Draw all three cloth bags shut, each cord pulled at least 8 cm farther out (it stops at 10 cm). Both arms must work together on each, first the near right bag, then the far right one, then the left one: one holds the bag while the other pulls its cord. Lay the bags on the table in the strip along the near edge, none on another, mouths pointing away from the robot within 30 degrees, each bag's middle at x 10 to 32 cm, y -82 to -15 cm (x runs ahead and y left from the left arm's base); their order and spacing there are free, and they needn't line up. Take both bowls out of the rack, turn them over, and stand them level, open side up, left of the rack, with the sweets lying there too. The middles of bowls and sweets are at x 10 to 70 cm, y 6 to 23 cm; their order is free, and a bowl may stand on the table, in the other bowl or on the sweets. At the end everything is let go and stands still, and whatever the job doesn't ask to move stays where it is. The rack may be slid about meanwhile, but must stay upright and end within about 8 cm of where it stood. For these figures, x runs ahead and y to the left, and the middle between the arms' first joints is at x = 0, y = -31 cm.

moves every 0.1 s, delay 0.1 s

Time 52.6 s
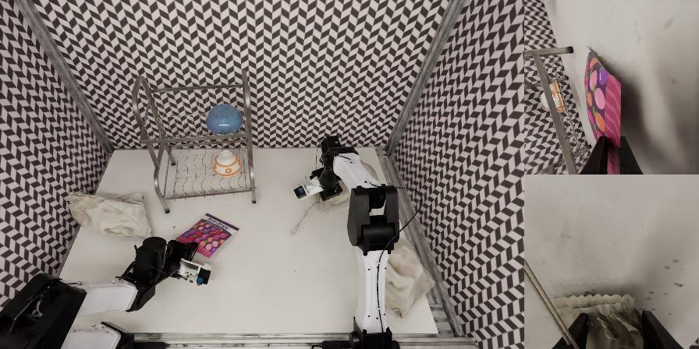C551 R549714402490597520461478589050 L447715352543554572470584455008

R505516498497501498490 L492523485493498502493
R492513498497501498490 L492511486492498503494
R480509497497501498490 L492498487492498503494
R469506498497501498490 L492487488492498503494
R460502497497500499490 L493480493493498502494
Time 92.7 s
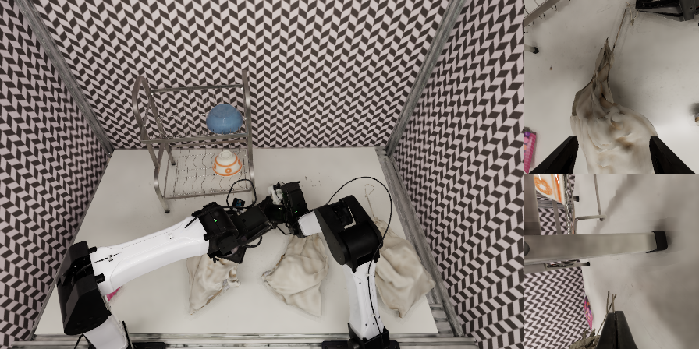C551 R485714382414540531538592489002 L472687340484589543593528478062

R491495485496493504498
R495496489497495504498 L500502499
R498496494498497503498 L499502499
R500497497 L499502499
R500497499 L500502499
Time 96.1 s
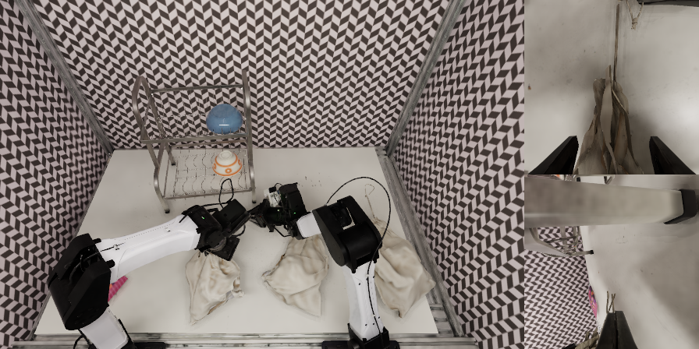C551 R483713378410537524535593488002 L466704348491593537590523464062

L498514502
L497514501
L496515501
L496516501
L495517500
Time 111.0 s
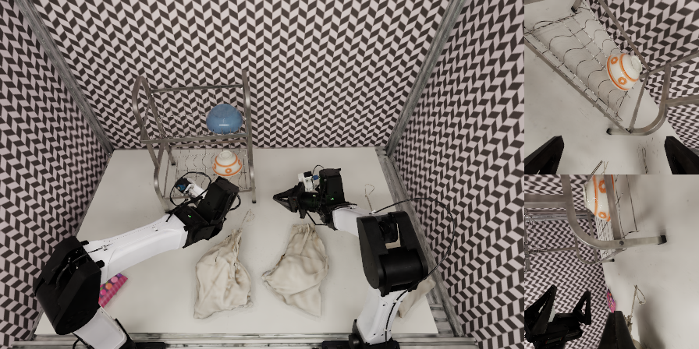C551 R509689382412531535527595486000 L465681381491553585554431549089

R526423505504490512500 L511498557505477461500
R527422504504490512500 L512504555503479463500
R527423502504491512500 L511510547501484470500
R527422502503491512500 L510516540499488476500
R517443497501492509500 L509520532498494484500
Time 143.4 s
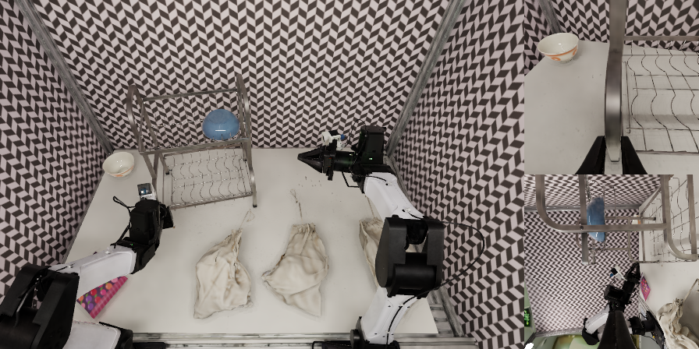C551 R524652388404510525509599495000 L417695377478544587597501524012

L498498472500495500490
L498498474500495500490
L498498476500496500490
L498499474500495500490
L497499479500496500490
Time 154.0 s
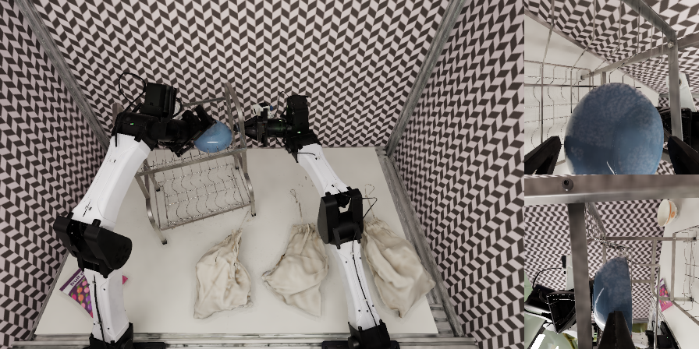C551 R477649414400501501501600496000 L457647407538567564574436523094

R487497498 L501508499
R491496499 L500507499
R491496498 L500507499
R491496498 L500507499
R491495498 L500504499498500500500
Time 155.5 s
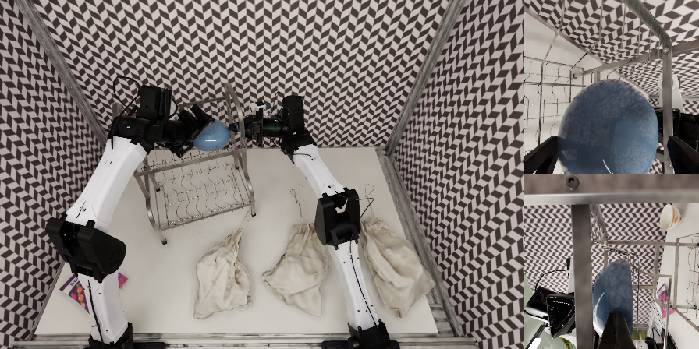C551 R475648415400500504500600499000 L457647407543563565567430525094

R496501496 L506482493505503486500
R497501496 L507483494504503489500
R497501496 L508484494504504492500
R498502497 L509486494503504494500
R498502497 L509486494503505495500
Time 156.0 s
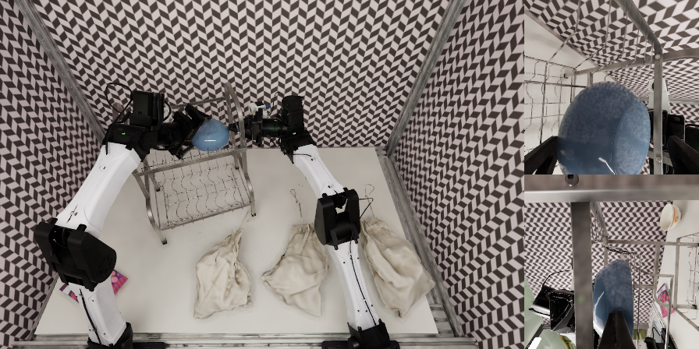C551 R474648414400500504500600499000 L456645407547556568558422525094

R498502497 L510486494503505496500
R498502497 L510486494503506496500
R499502498 L510487494503505497500
R499501498 L509487494503505497500
R499501498 L509487495503505497500
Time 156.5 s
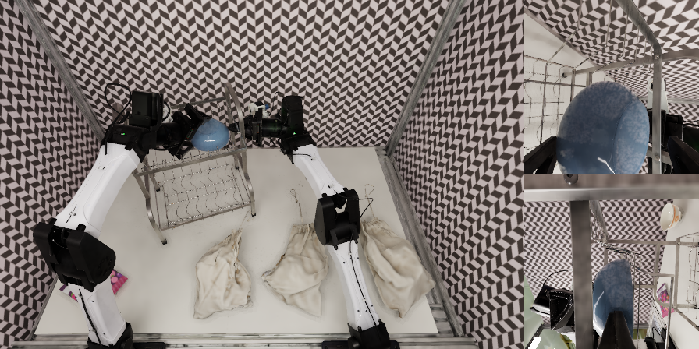C551 R474648414400500504500600499000 L456645407548556568557421525094

R499502498 L509487495503504497500
L508488496504503498500
R504501504 L503488499504501499500
R511500510500504500500 L500488501504499500500
R511500510500504500500 L499488501504499500500
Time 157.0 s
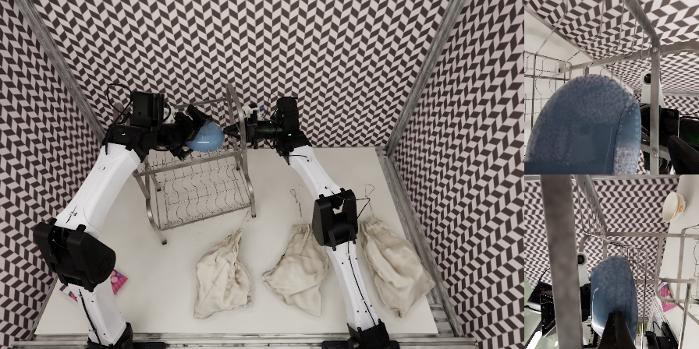C551 R471648411400500499500600498000 L458645405553555565556420522095

R511500510500504500500 L499489501504499500500
R510500509500504500500 L499489501504499500500
R510500509500504500500 L499489501504499500500
R509500509500503500500 L499489501504499500500
R507498507 L499490501504499500500
R505497506 L498490502504499499500
R504496505 L497490502503499499500
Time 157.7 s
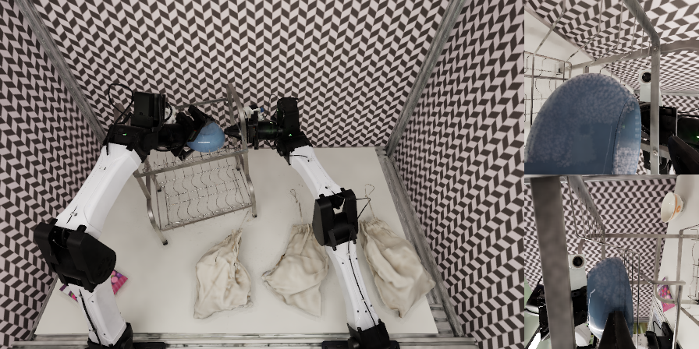C551 R471649412400500499500600497000 L459645405553555564557421522095

R502496503 L495490503503498499500
R501499502 L495490503504498499500
R501501502 L495490503503498499500
R501501502 L495491503503499500500
L495491503504499500500
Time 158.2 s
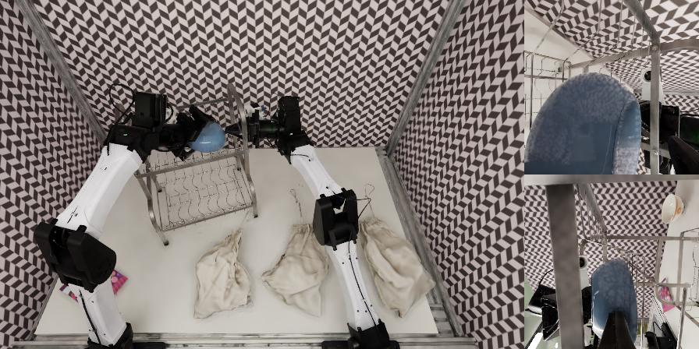C551 R472648412400500500500600498000 L459645405553555564556420522095

L495491503503499500500
L496491503503499500500
L496491502503499500500
L497491502503499500500
L498494501503499500500
L498497500503499500500
L498500499503499500500
L498503499503499500500
L497504499
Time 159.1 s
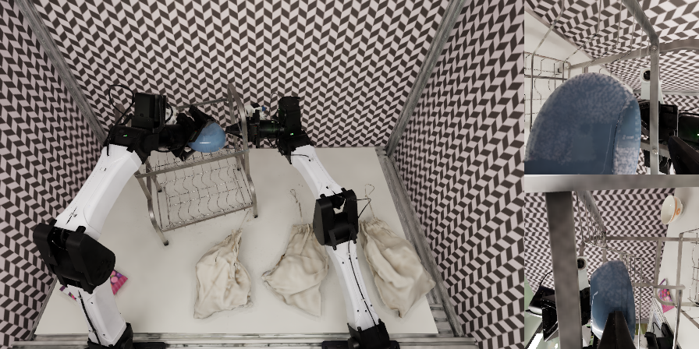C551 R472649412400500500500600498000 L459645404553554565556420521095

L496504499
L494503498
L492502498
L492499498
L493505497497499502500
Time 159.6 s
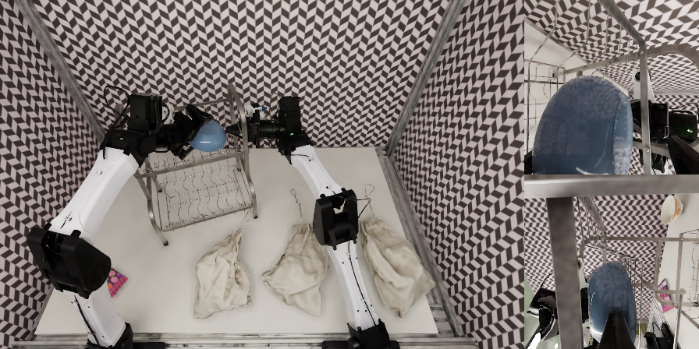C551 R472648412400500500500600498000 L458638404554547570554417514095

L495532500487499504500
L497558505479499507500
L497573507475499508500
L498581508473498508500
L498589509472498509500
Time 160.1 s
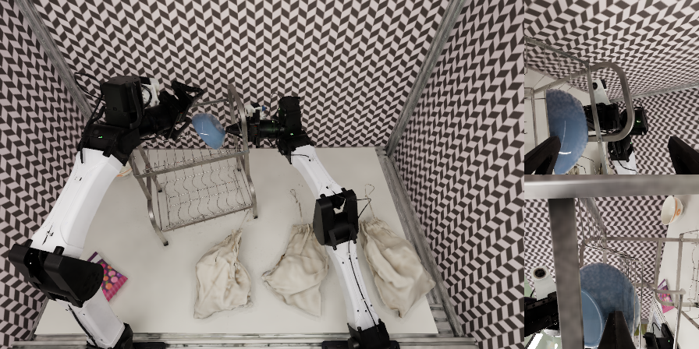C551 R472648412400500500500600498000 L458618401557530576549413497095

L498591510471498509500
L498591510471498509500
L498592510471498509500
L498588509472498509500
L497579505475498508500
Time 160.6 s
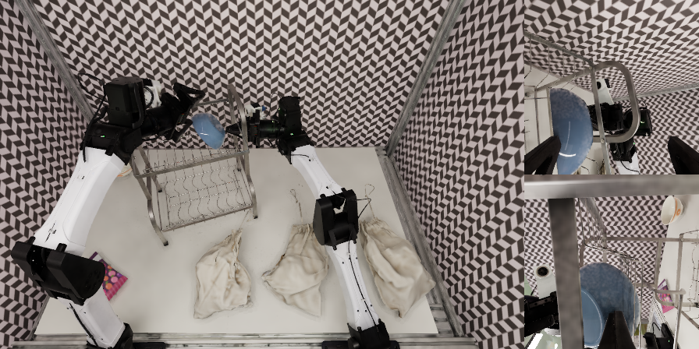C551 R472648412400500500500600498000 L458621402557532576550413499095

L498578504475499508500
L499576503475499508500
L500576502474499508500
L501557497479500506500
L499522490490500503500
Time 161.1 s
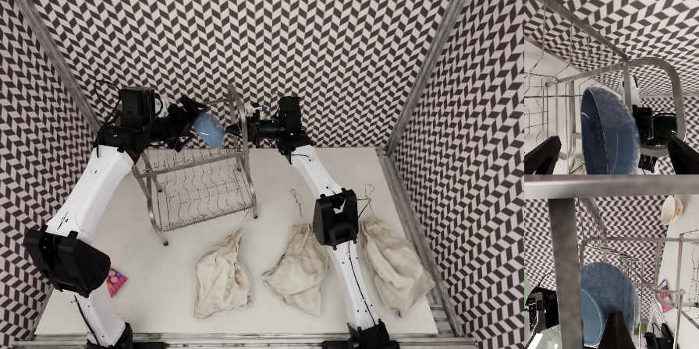C551 R472648412400500500500600498000 L457636406554545571553416512094

L501495488
L504495489
L504496490
L506496493
L507495495
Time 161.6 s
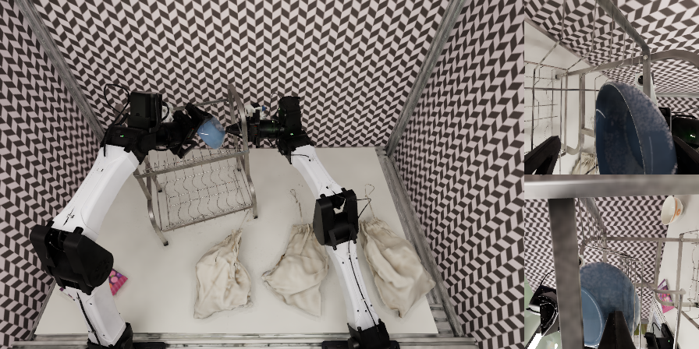C551 R472648412400500500500600498000 L458643405553552567555419519094

L505493496
L503492497
L501491499
L501491499
L501491499
L501491499
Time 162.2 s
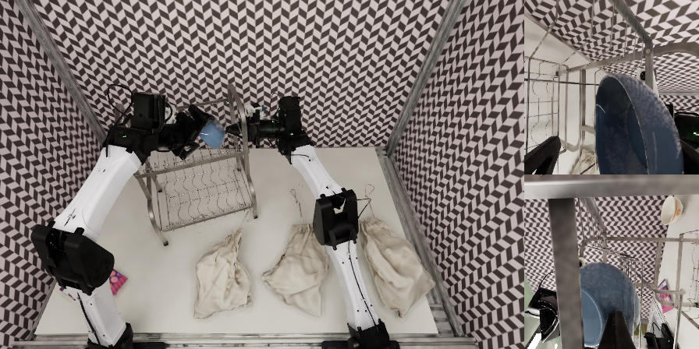C551 R472648412400500500500600498000 L459644404553553566556420520094

L501491500
L500491501
L500493501
L500497501
hold
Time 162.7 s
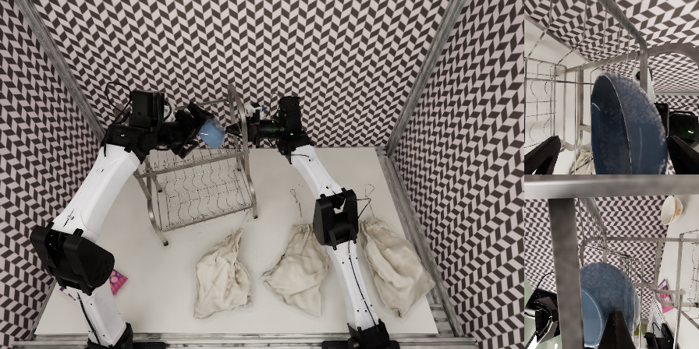C551 R472648412400500500500600498000 L460641404553553567556419519094

hold
L501498501501499502495
L501497501501498504495
L502496500501497506500
L502499500501497508500
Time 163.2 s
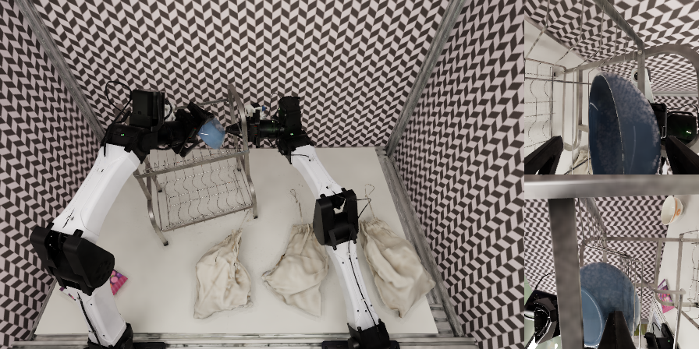C551 R472648412400500500500600498000 L460640404552552567556419519090

L501504500499497509500
L500508501499497510500
L500509501499497510494
L499509500499497510494
L499507500499497510500
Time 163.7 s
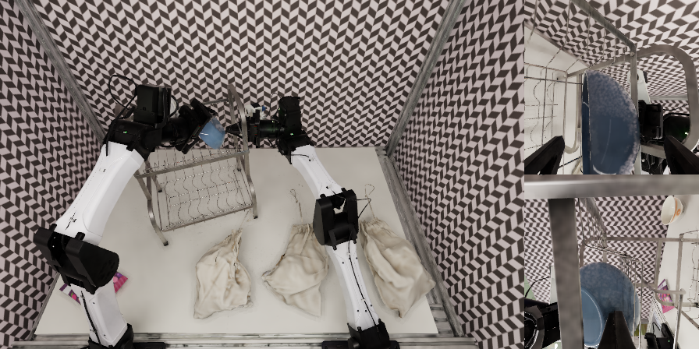C551 R472648412400500500500600498000 L462637403545554571561423520086

L499507501499497510500
L499507500499497510500
L499508500499497510500
L498509500499498508500
L497509501499499507500
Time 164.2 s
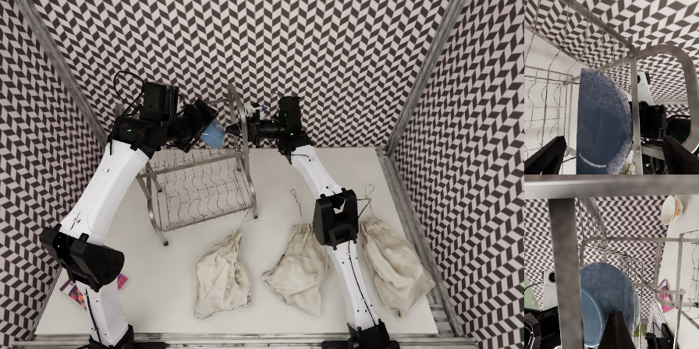C551 R472648412400500500500600498000 L462636403539557573566428521085

L496510502498500505460
L497510502499500504460
L498509502499501504460
L497509502499501503460
L497511501498500503461
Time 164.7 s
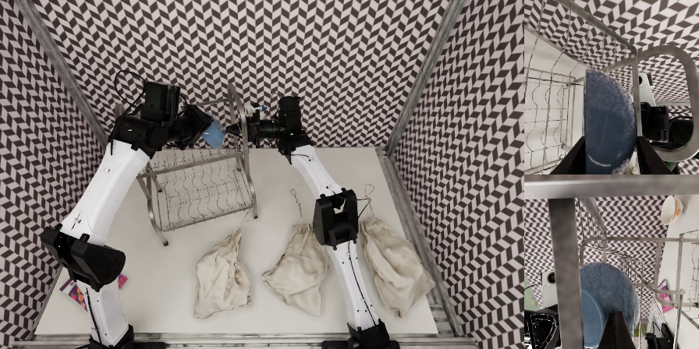C551 R472648412400500500500600498000 L462635403537557574568429520038

L496515499496500503464
R514500504500505500500 L491523496492498505474
R529500509500509500500 L483528496490496506478
R529497509500509500500 L482528496490496507478
R500500500500500500500 L500500500500500500479
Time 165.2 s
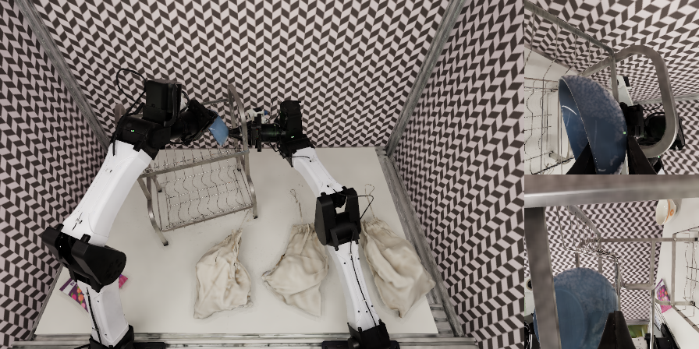C551 R474653413400501502501600495000 L467631404542550576566426512022

R500500500500500500500 L500500500
R497498500
L498503499
R499504501 L498503499
R499505501 L498503499
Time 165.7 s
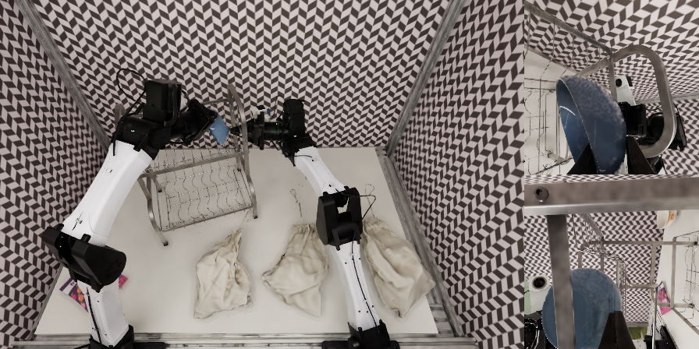C551 R476651414400500503500600497000 L467631404543549576566425511021

R499505501 L498503499
R499504501 L498503499
R499503500 L498503499
L498503499
L498502500
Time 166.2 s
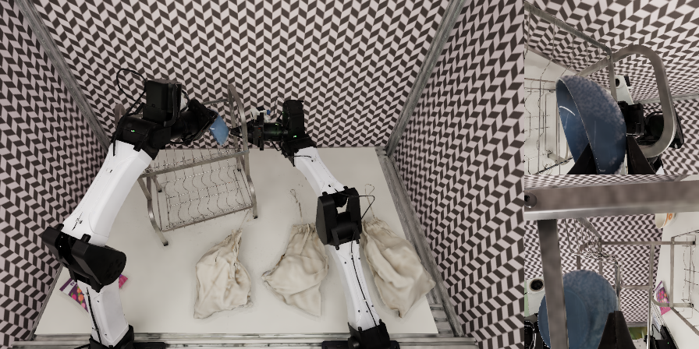C551 R475652415400501503501600495000 L467631404543549576566425511021

L498502500
R505495500 L498498499
R510492501501498500500 L497495499
R519490505501501500500 L497491498
R525490506502503500500 L496490498
R538496512500510499500 L502484500502502498494
R545495513501515499500 L510473498505504496494
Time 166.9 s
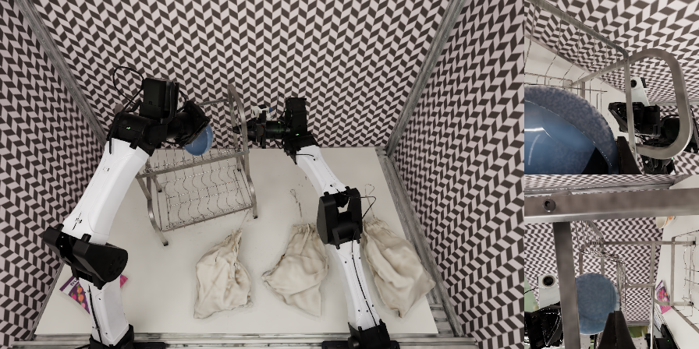C551 R478652416400501504501600494000 L462633403536556574568430519006

R549484511504516500500 L510469497506505495494
R546468509510516501500 L510466498508505494494
R536462506512512501500 L512466499509505493494
R530466504511509501500 L514468500510506493494
R525473503509506501500 L517469503511506493494
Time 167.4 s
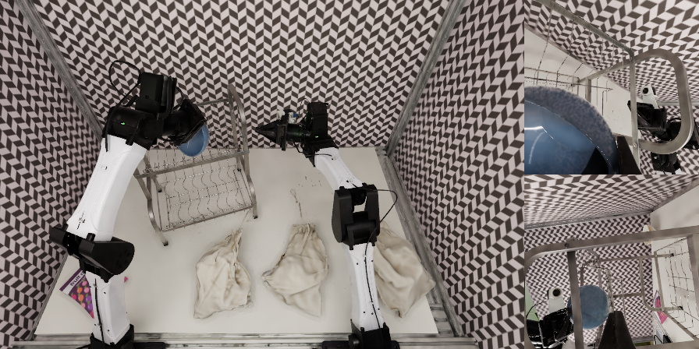C551 R495656422402504520502599489000 L460631401534560572570432523006

R523479502507505501500 L517470504511506492494
R522480501507504501500 L518469505512506492494
R520480500506503500500 L518468505512506492494
R517479498506502500500 L517469505512506492494
R515479497506502500500 L514471506511505493494
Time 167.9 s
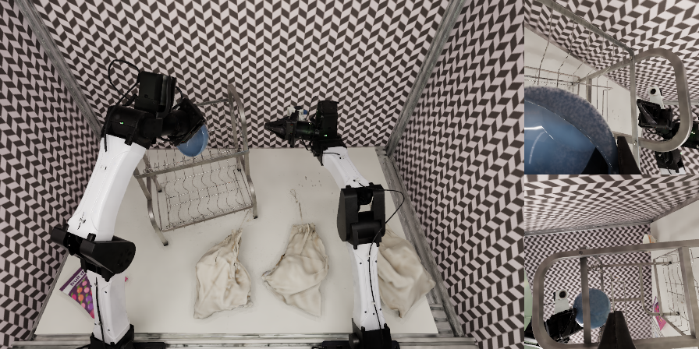C551 R502655425403503525501600491000 L460630401535560572570432522006

R514479497506502500500 L512479506509504494494
R513479497505502500500 L509483505507502496494
R513479497505502500500 L506489504505501497494
R510479496505501500500 L503494502503500498494
R508479495505500500500 L501497502
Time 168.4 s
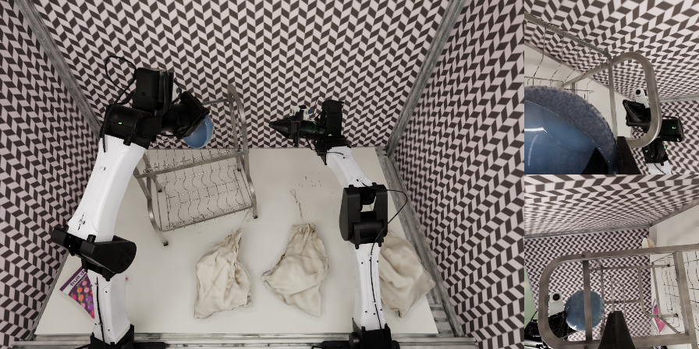C551 R505655426404503528501600491000 L464625402540552575567427515006

R506479494505500501500
R505478494506500501500 L498499498
R505478494506500501500 L498500498
R506479494505500501500 L498500498
R505480494505500500500 L498500498
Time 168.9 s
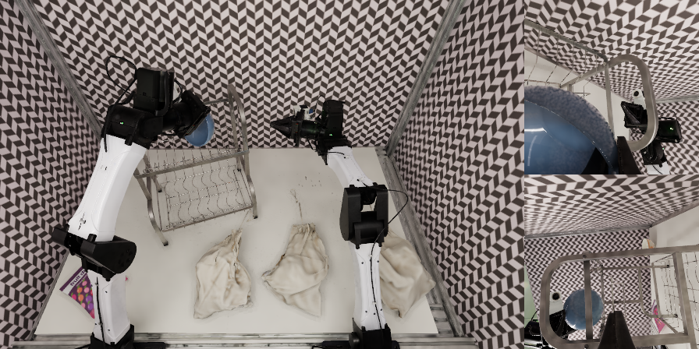C551 R506654426404503528501600492000 L464624403541551576566426513006

R504482494504500500500 L498497497
R502489496 L498497497
R499498498 L498497498
R499506501 L498497498
R499508502 L498497497
